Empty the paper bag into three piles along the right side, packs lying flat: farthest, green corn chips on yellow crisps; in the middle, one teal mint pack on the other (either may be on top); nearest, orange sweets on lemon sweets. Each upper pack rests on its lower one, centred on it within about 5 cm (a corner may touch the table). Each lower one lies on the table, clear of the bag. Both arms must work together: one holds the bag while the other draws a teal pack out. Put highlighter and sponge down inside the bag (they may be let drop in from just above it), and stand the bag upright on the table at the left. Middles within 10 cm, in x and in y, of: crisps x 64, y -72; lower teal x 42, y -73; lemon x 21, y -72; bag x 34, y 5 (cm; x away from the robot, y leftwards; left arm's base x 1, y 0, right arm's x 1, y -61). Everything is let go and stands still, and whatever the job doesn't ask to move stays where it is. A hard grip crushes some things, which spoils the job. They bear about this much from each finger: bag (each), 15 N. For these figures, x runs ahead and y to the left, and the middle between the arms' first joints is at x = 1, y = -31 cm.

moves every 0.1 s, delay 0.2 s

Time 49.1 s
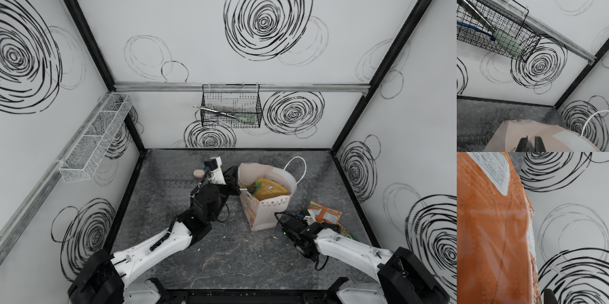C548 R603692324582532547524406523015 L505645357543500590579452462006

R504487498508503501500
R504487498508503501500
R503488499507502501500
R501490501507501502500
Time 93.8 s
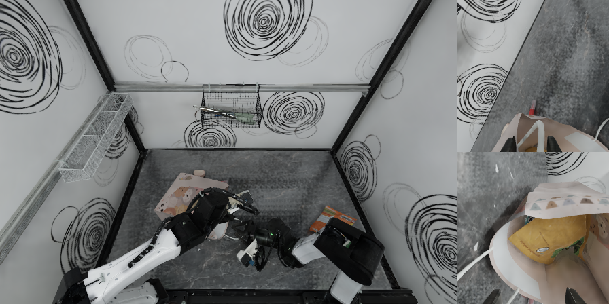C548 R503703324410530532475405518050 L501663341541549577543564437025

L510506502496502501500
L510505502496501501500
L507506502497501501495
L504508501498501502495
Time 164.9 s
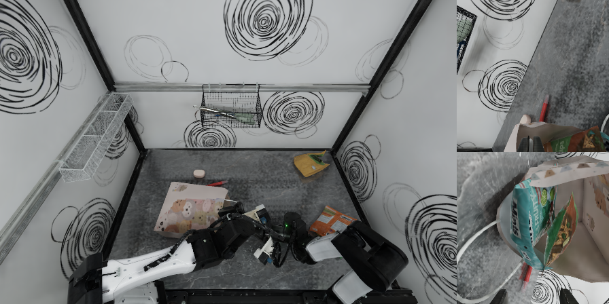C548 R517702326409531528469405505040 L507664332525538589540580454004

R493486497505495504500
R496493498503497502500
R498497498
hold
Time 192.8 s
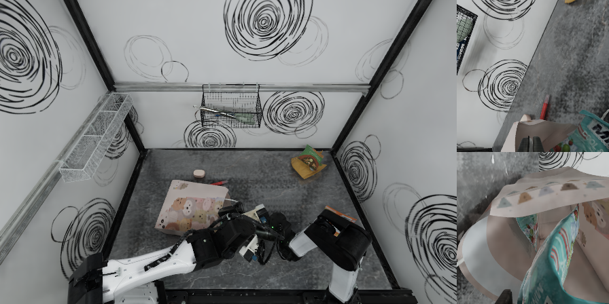C548 R505702328406523527478403504034 L507664333525538589540580455004

R547502493497503495500
R544503491497502495500
R542502497496508495500
R540502505495515494500
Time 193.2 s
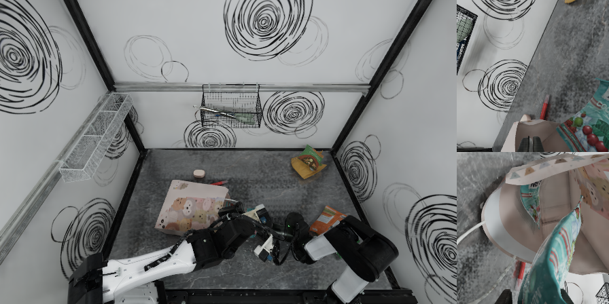C548 R519700328408524531477403507034 L507664333525538589540580455004

R534502509494519494500
R529504513493522494500
R529508517491525494500
R532511519489528495500
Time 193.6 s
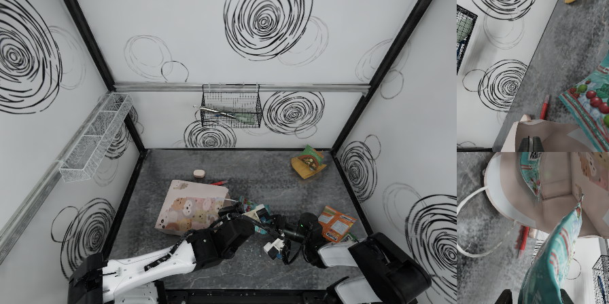C548 R530696332415526545476403510034 L507664333525538589540580455004

R535511519490530496500
R537510519490531497500
R539509519491531497500
R541508518491531498500
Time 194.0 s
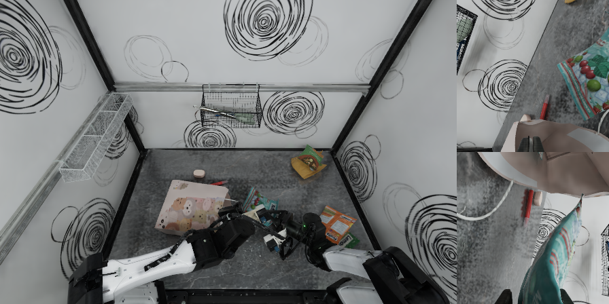C548 R538696339429530564477405520034 L507664332525538589540580455003

R542506518492531498500
R542504517493531499500
R542502518494531499500
R542498519496531500500
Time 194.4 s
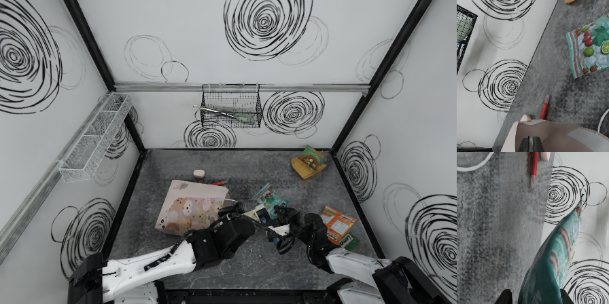C548 R548697344450536579483407532034 L507664332525538589540580455003

R543495519497531500500
R544494518498531500500
R545495517498532499500
R545496516498532499500
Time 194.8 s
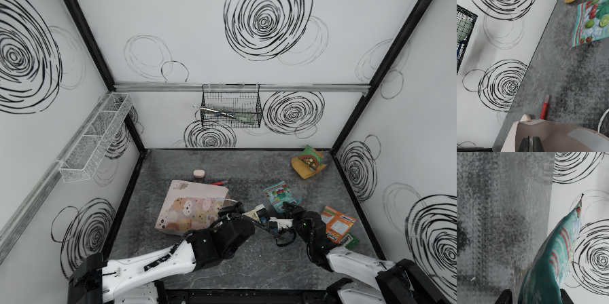C548 R559698350474541588492409540034 L507664332525538589540580455003

R545499516497532499500
R546501514497532498500
R545502514497532498500
R544501513497532498500
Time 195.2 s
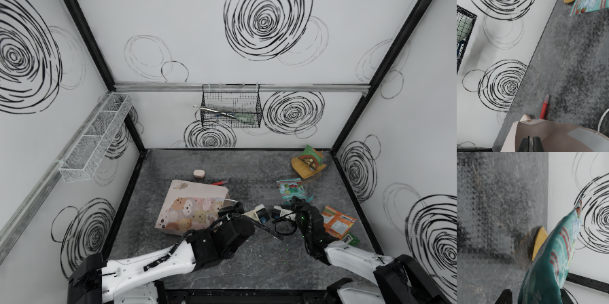C548 R570697356500542591503409542034 L507664332525538589540580454003

R543500512497533499500
R543498511497533499500
R543498511497533499500
R543499510496533499500
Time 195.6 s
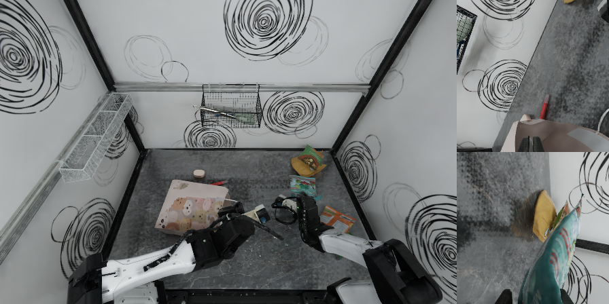C548 R580697362526544586515410542034 L507664332525538589540580454003

R542500508495533499500
R541500507495532499500
R542499505495532499500
R542499503494533499500
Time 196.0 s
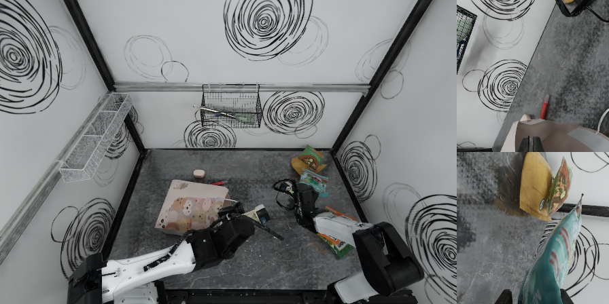C548 R590696370549546574528411537034 L507664332525538589540580454003

R541498500494531498500
R537497496494528498500
R533498491493524497500
R525499487493517496500
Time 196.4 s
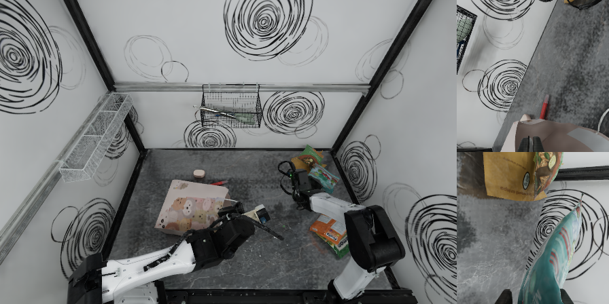C548 R600695377565549558541413527034 L507664332525538589540580454003

R522499486493515495500
R520498486493513495500
R520496489494513495500
R519494489494512495500
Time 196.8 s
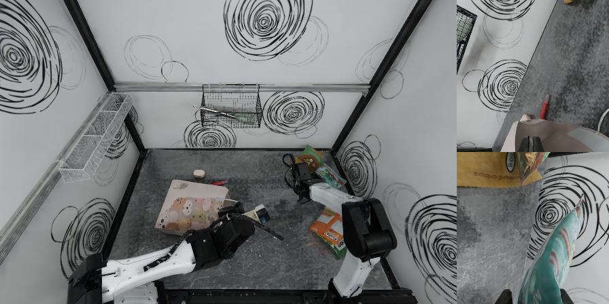C548 R606695378572551546547414522034 L507664332525538589540580454003

R519494488494512494500
R518494488494511494500
R518494488494511494500
R516495487493509494500
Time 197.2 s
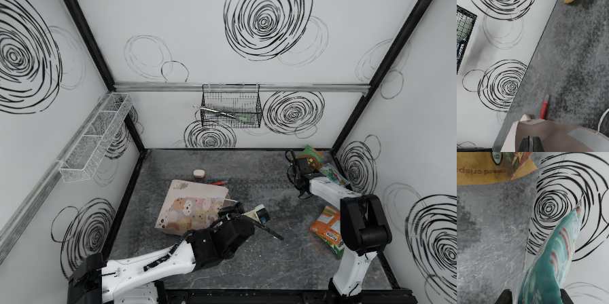C548 R609694380575552540550415518034 L507664332525538589540580454003

R513495487494507494500
R511495486494505493500
R510495486494504493500
R509495487494504493500
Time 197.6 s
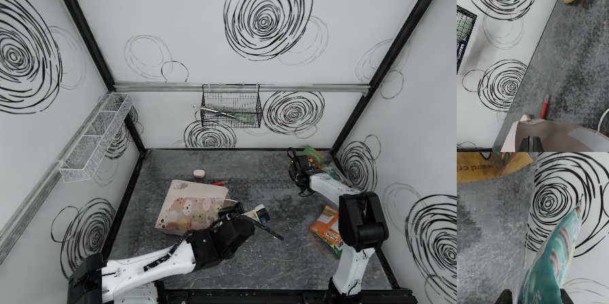C548 R611694380577553535551416516034 L507664332525538589540580454003

R509495487494504493500
R508496489494503494500
R506497492496502496500
R504498495497501498500
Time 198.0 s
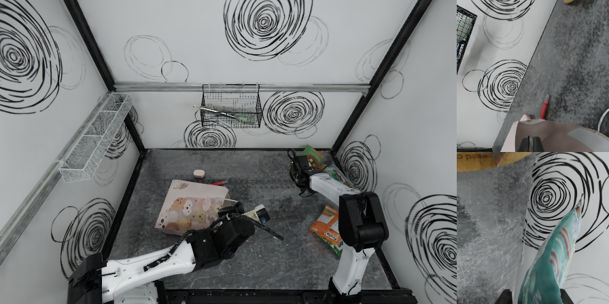C548 R612694378579552533549414517034 L507664332525538589540580454003

R502499497
hold
hold
hold
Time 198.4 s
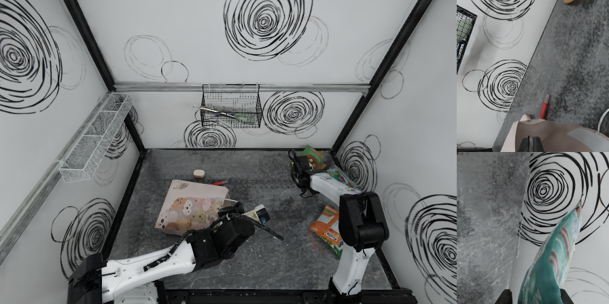C548 R614693377581550530547414519034 L507664332525538589540580454003

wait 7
R498514503 L503503506498500503500
R496529505 L506506513496501507500
R496532505 L508507513495501508500
R495544504 L513508512496502511500
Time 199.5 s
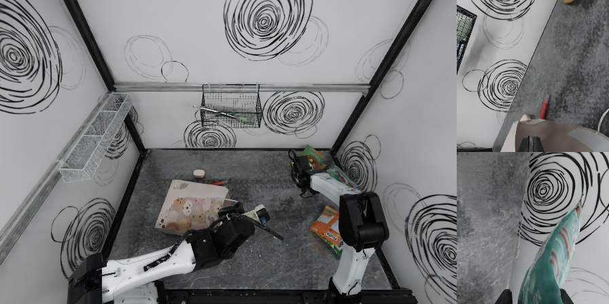C548 R613693377581550530547414518034 L507664333524539589540580454003

R494549502 L517509507497503513500
R495542501 L516509505497503513500
R496542500 L519509501499502515500
R496540499 L522509497500502516500
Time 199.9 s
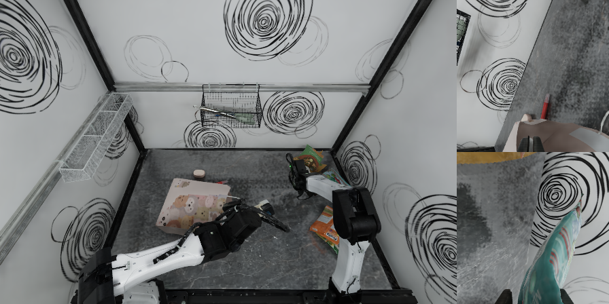C548 R613704379581550529547414519034 L510664336522543588536580452004

R495531499502501500527 L528510494502502519500
R495523497501500500527 L531510493502501521500
R495514495500500500515 L532511493502501521500
R495511494 L532512493502501521500
